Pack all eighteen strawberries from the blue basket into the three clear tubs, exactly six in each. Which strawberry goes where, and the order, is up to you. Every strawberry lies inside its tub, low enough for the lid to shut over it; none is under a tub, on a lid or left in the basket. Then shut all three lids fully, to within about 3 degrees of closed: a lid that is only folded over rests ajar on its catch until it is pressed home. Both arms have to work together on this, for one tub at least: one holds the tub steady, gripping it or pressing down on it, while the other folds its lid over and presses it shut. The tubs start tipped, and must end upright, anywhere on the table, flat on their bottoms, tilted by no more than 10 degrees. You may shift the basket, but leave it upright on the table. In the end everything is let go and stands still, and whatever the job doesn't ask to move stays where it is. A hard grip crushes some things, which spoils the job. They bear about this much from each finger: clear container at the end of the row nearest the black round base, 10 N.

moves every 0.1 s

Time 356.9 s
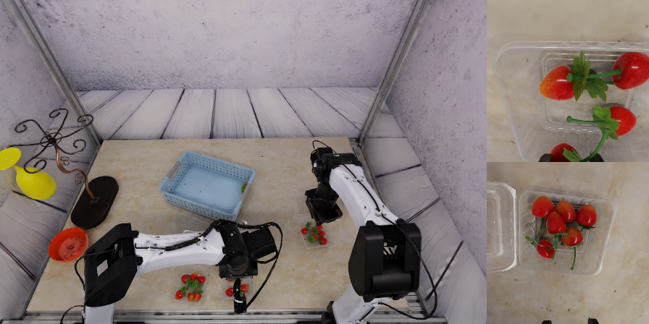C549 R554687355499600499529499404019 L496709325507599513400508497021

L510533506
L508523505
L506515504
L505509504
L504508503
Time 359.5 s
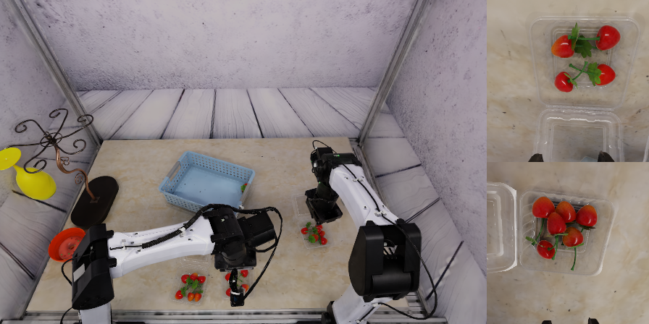C549 R554687355500600499529500404019 L494690324508599512400509497032

L499488497
L500488498
L501488500
L502489501502499498500
L502493502
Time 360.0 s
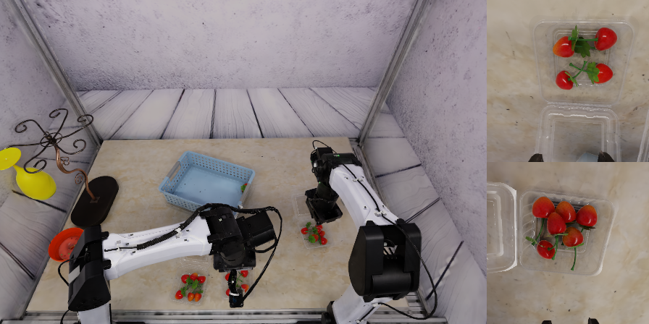C549 R554687355500600499529500404019 L495687323509599513401510497032

L501499501
L499502501
L499503501
L499503500
L499503500
L499503500
L499503500
L499503500
L499503500
L500503500
L499497512499499499500
L499492524499497498500
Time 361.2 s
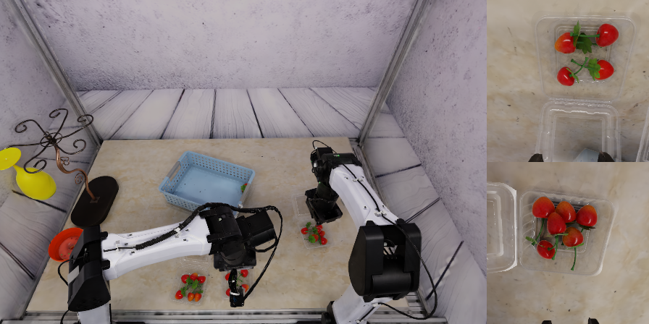C549 R554687355500600499529500404020 L494686325509599514401510496032

L500490529497491495495
L502489529496485492495
L503495524494481491495
L505498521493479490500
L507497523493477488500
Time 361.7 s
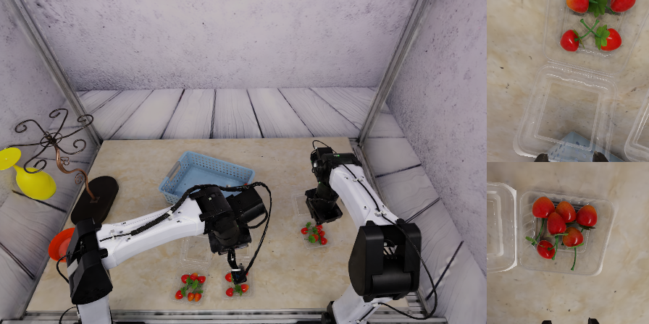C549 R554687355500600499529500404020 L492683335514598513405517475026

L509496525493476487500
L510497526493475486500
L511497527493475486500
L511498528493475485495
L511500528493476485495
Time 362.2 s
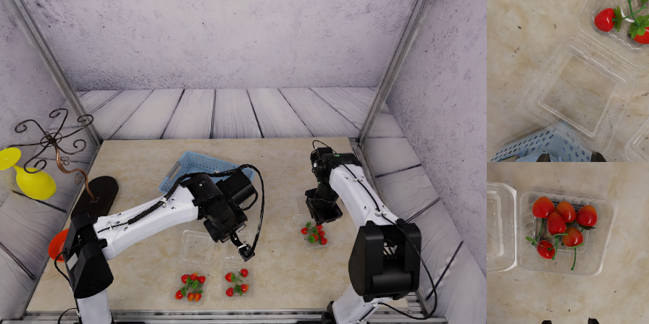C549 R554687355500600499529500404020 L491683344522597513420526446022

L511501529492476485495
L511503529492476485500
L510506529491476485500
L510506529492476485500
L510508529491477485500
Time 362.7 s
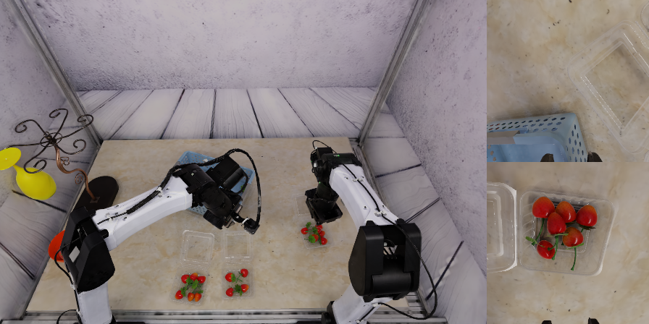C549 R554687355500600499529500404020 L491682355533593515445532423019

L509509530491477484500
L509510531490477484494
L509510532490477484494
L510509533491477483495
L510509533491478482500
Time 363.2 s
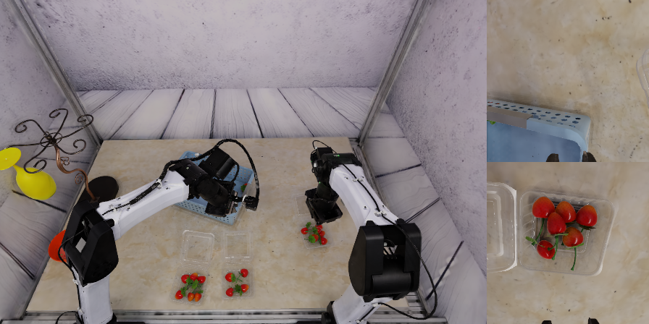C549 R554687355500600499529500404020 L491685365542589517475529408012

L509508533490478482500
L510507535490479481500
L510508536490479481500
L510508536490479481500
L509508536490480481495
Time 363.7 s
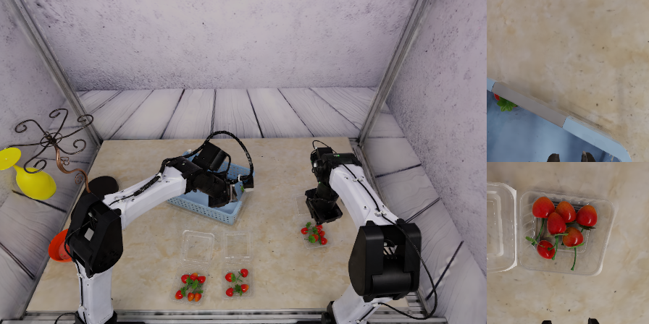C549 R554687355500600499529500404020 L491688376552583521507520402010

L509508537490480480495
L508508538490481480500
L508508539489481479500
L508508538490483479500
L508506536491485480500
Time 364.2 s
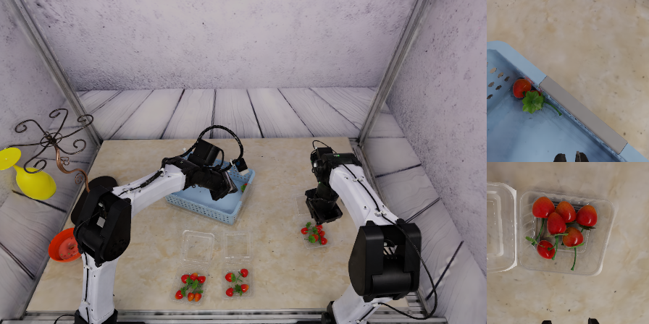C549 R554687355500600499529500404020 L491693388561575524534502406004

L509501531493488483500
L509499527496492486495
L509496525499495489495
L509493525501497490500
L507493524502498492500
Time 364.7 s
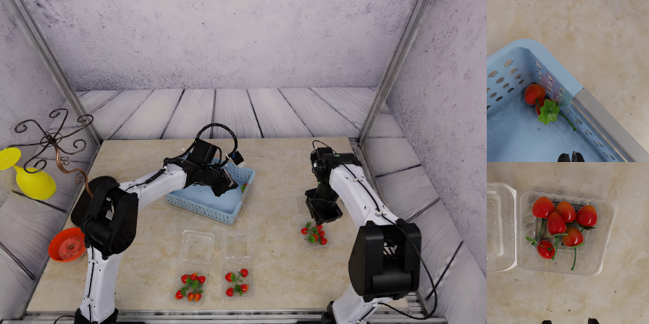C549 R554687355500600499529500404020 L492696394566571525544491411000

L506494522502499493500
L505496521502499493500
L505497520502499494500
L505497518502499494500
L505496516503500495500
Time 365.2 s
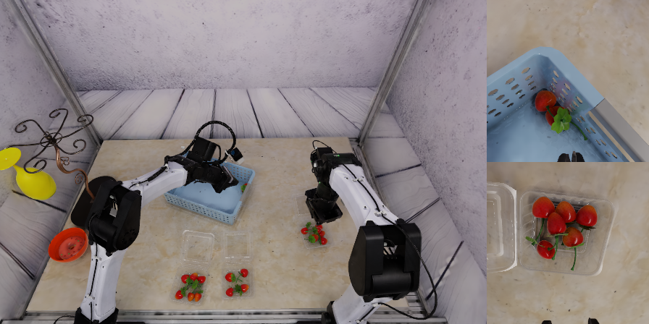C549 R554687355500600499529500404020 L492696398567570526546488412000

L505495514504500495500
L505494513504501495500
L505494513504501495500
L504495512503501496500
L504495512504501496500
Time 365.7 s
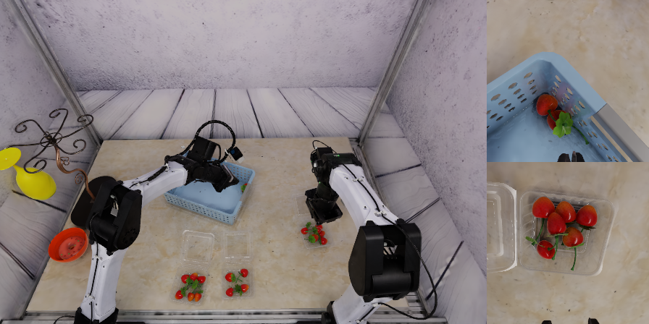C549 R554687355500600499529500404020 L493696399568569526546488412000

L503496510503500496500
L503497506502500497500
L503497503
L502499501
hold
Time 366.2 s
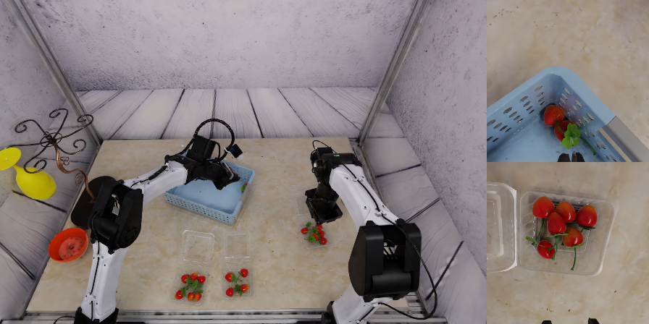C549 R554687355500600499529500404020 L494695401570566528545489411000

hold
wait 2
L499508502493500497514
L499515504486500492514
L499523504480500489523
L498528501475501488513
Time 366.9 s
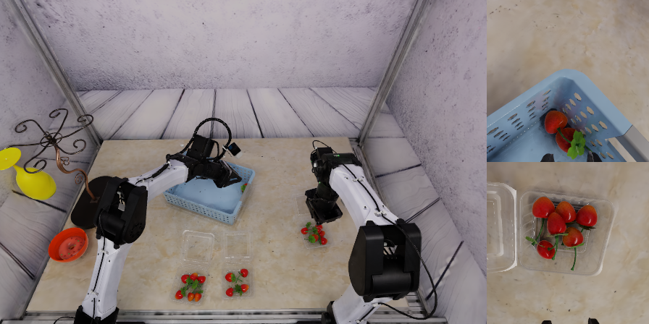C549 R554687355500600499529500404020 L494699404575563521544476414022

L504529495479502490507
L512527491484502492500
L516523487490502495500
L518518490495502497500
L514511492498502498500
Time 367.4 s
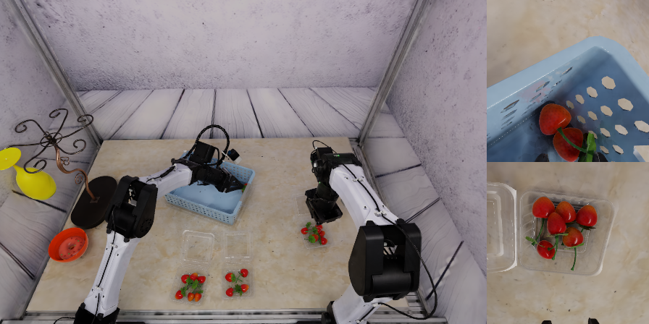C549 R554687355500600499529500404020 L496709404580560512542460419025

L510506493
L505503495
L503503496
L502503496
L501504495
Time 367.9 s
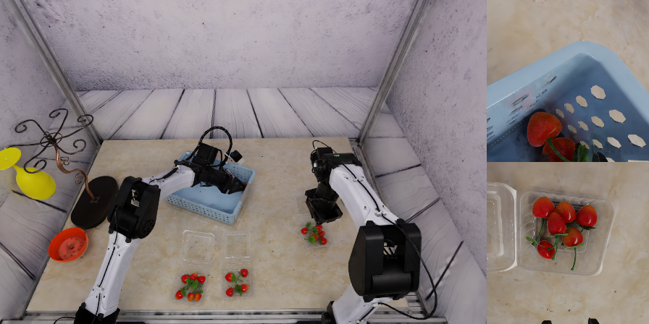C549 R554687355500600499529500404020 L498709403580559511541459418025

L501504496499501500474
L500504496499501501474
L500504496498500501491
L499504497498500501495
L499504497498500501495
L499504497499500501495
L499504497
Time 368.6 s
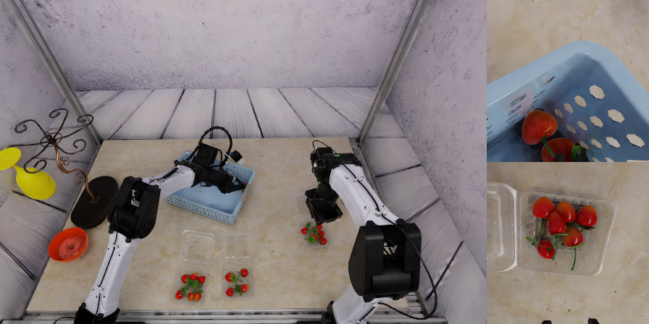C549 R554687355500600499529500404020 L498710403580559511541459418005

L499503498
L496495500
L492489501
L487479500
L483469499
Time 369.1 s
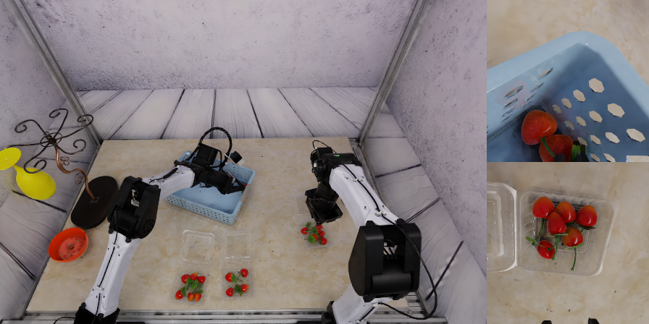C549 R554687355500600499529500404020 L498710402580559509540457419005

L476453494
L472437491
L476433490504500499495
L483436490505501498495
L490455492505501498495
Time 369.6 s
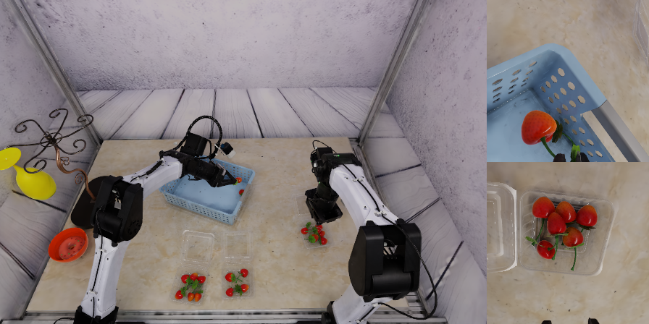C549 R554687355500600499529500404020 L490695399580560509542456420005

L493474494503501499495
L494484497
L495484499503501499495
L496482501504501499495
L497482501505501498495
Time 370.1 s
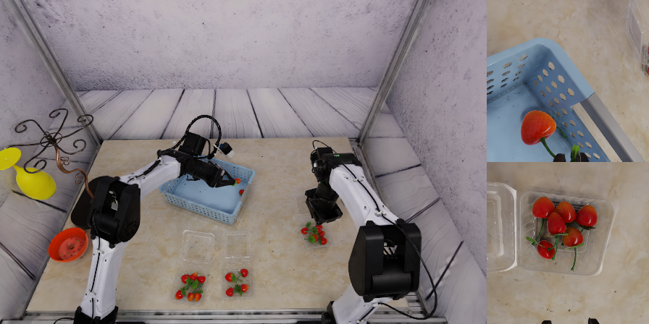C549 R554687355500600499529500404020 L489694397579561507541455421005

L497482502505500498495
L498482502505500498495
L500486503504500498495
L501494502
L501500502
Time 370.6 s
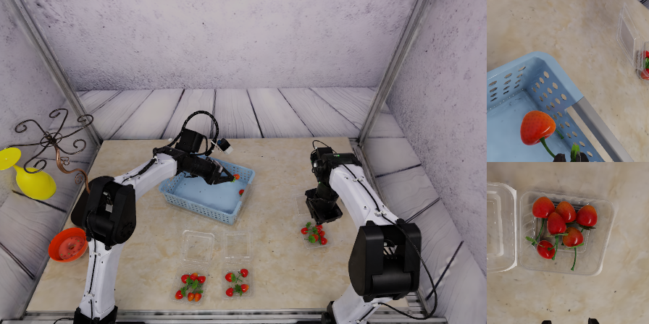C549 R554687355500600499529500404020 L489689397580559510540458419005

L501502502
L500503501
L500503501
L500503501
L500503500
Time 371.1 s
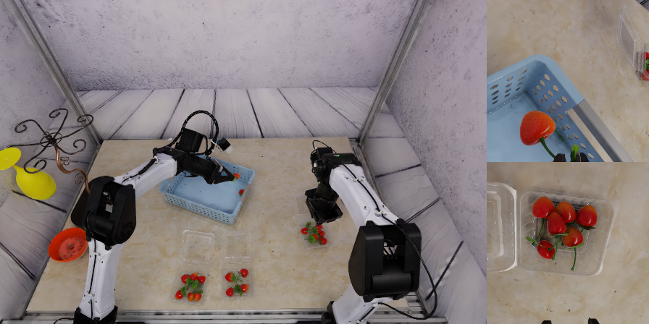C549 R554687355500600499529500404020 L489689397581558510540458418005

L500503500
L500503500
L500503500
L500503500
L500500488501502502496
L500497476502503504496
L500493465507507507496
L502481462513510509496
L504476461517513511496
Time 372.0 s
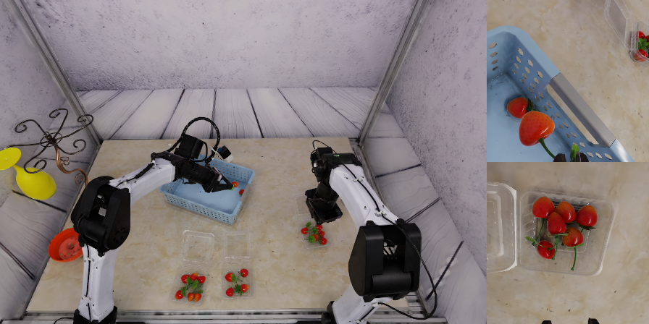C549 R554687355500600499529500404020 L488689388578562507537464414005

L503480460517514512496
L499489459515515514496
L496496459514515515496
L495498459513516516496
L494497458514517516496
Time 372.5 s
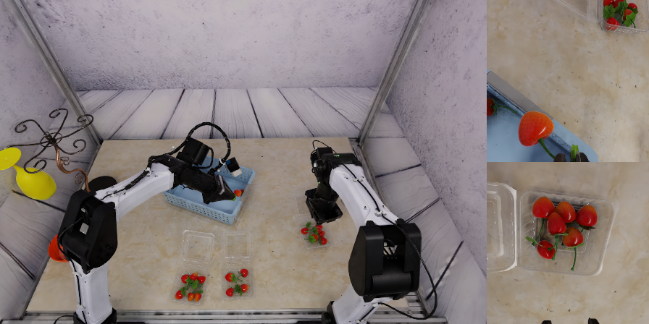C549 R554687355500600499529500404020 L490684373571570504521484404005

L494495458514518515496
L493495458514519515496
L493496459513519515496
L493498460512519515496
L492500459512520515496
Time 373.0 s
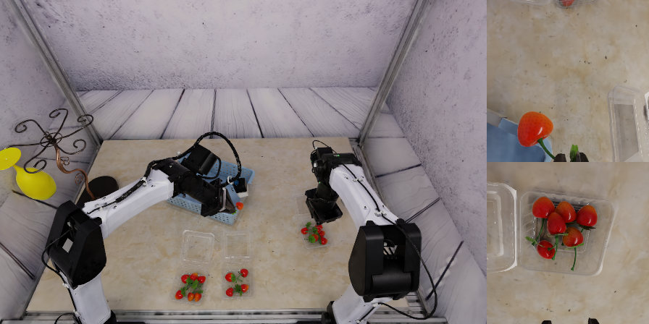C549 R554687355500600499529500404020 L490681359561579500498502400004

L491500460511520514496
L490500461511521514496
L490501462511521513496
L490502462511521513496
L490504463511521513496
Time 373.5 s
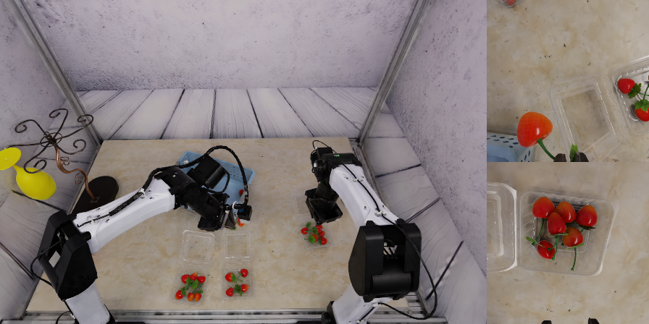C549 R554687355500600499529500404020 L490680345551586496470514406004

L490504464510522513496
L490505466510522513496
L489507467510522512496
L488508467510522512496
L488509468510522511496
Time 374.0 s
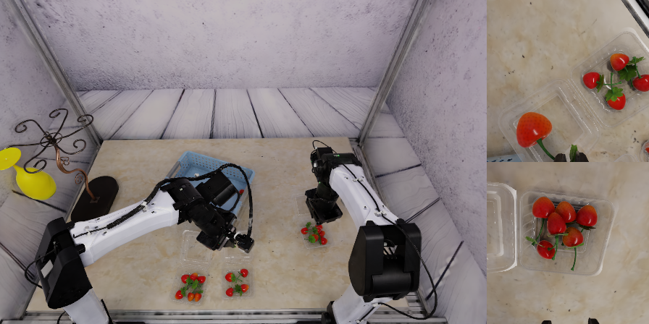C549 R554687355500600499529500404020 L490682333541591493443520420004

L489508472509520510496
L489507479508516509496
L489506483505509507496
L490506486504504505496
L491505487502502504496
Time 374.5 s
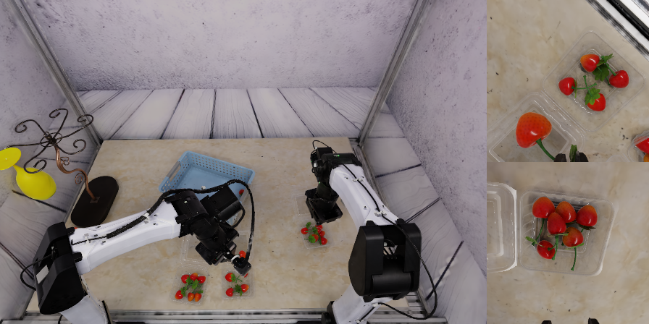C549 R554687355500600499529500404020 L489686325534594493430520432004

L494503488502501503496
L495502490502500502496
L495503490502499502496
L495503490502499502496
L496501493502498502496
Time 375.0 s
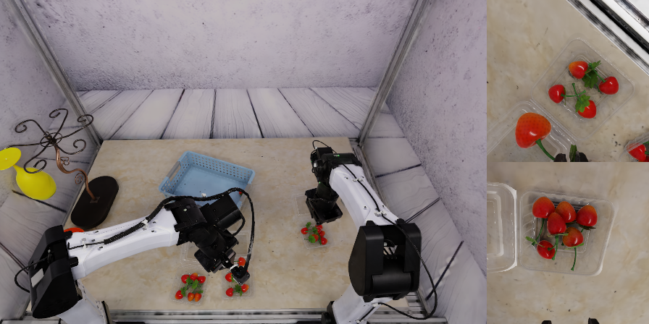C549 R554687355500600499529500404020 L488687322533594492428520434004

L496500495502498502496
L496499498501498502496
L495499498501498502496
L495499498501498502496
L495499497501498502496
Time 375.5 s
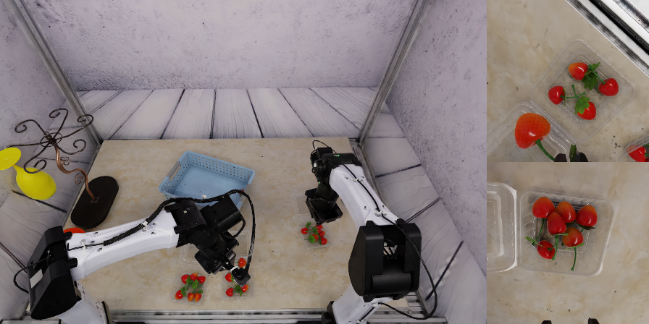C549 R554687355500600499529500404020 L489688322534594493428521434004

L495499498
L496499498
L496501499
L497502499
L498501499
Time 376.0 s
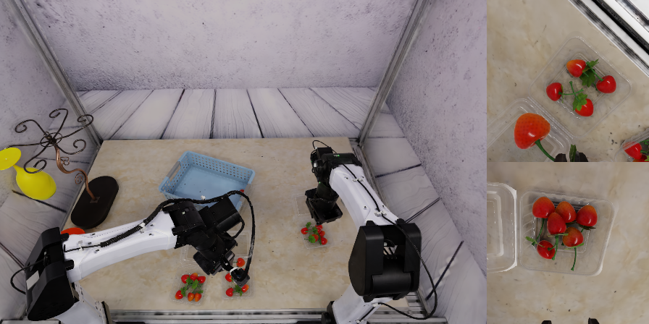C549 R554687355500600499529500404020 L488687321533594495429521433004

hold
hold
hold
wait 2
L506510497
L512520494
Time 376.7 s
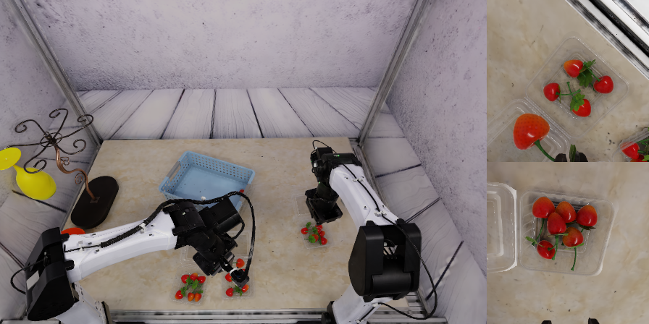C549 R554687355500600499529500404020 L488688320532595494429520433004

L515530493
L517536495
L516540500
L515541502
L512538504
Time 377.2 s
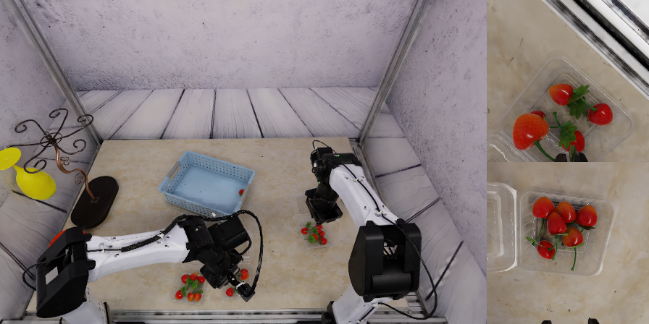C549 R554687355500600499529500404020 L491701317530595493428518433004

L510536505
L509531505
L508528505
L508519505
L507513504
